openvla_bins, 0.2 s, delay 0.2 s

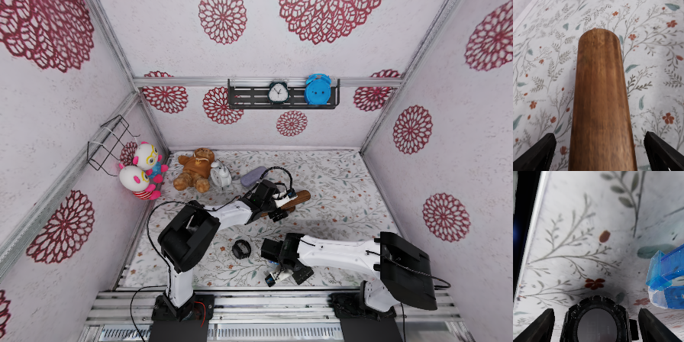R 148 349 708, 23 52 83, -52 -65 55, 75. L 116 141 827, 65 7 76, 34 86 -37, 81. Camera 799, 0 -64 -77

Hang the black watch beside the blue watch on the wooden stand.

127 129 128 127 127 128 200 128 128 128 129 128 129 218
